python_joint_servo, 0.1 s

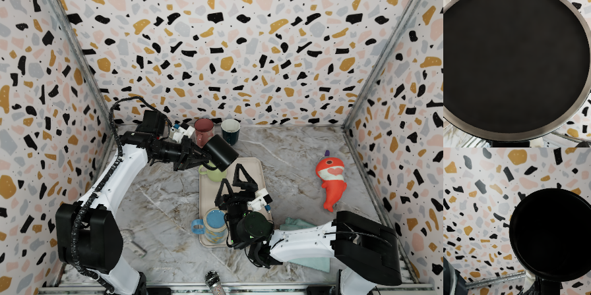R joints 69 100 46 71 63 98, 278 22 275, 98 11 14, 8 40 -91, 94. L joints -10 93 83 -49 60 -31, 338 100 280, 11 -90 -42, -1 -42 91, 15. Camera -120 64 882, 64 -2 -77, -1 -100 1
right.servo_j([1.212, 1.744, 0.802, 1.242, 1.093, 1.705])
right.gripper.move(0.094)
left.servo_j([-0.169, 1.628, 1.457, -0.858, 1.051, -0.545])
left.gripper.move(0.015)

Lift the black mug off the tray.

right.servo_j([1.219, 1.775, 0.830, 1.215, 1.120, 1.694])
left.servo_j([-0.168, 1.619, 1.461, -0.744, 1.080, -0.604])
left.gripper.move(0.000)
